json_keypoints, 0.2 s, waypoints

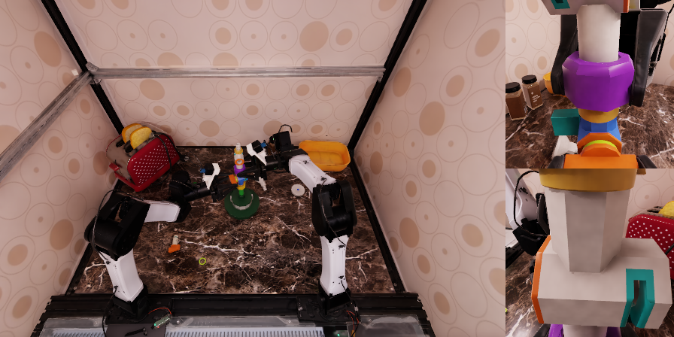R 405 -16 235, -15 98 -13, 99 15 1, 40. L 390 18 185, 37 -93 -1, -93 -37 1, 46. Camera -131 -52 878, 64 -1 -77, -1 -100 1
{"right": {"points": [422.9, -133.6, 250.3, 374.8, -20.7, 234.7, 434.4, -11.4, 235.1]}, "left": {"points": [346.2, 129.4, 185.9, 359.8, 5.7, 185.4, 420.8, 29.8, 185.1]}}

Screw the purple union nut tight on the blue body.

{"right": {"points": [405.0, -135.0, 248.8, 386.4, -14.5, 235.3, 436.6, -17.3, 235.1]}, "left": {"points": [323.5, 118.4, 187.1, 368.3, 3.9, 187.0, 412.9, 34.0, 185.8]}}
